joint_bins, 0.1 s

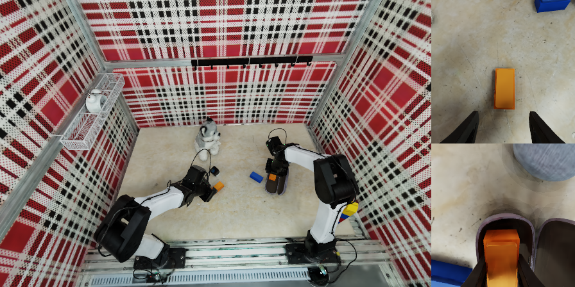R joints 14 109 71 -44 6 35, 365 -231 35, 16 -6 -99, -38 -92 0, 30. L joints -32 81 35 -4 10 12, 279 94 66, 43 -48 -76, -74 -67 0, 58. Camera -135 68 881, 65 0 -76, -3 -100 -2

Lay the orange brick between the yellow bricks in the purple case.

128 128 128 128 128 128 68 128 128 128 128 128 128 154
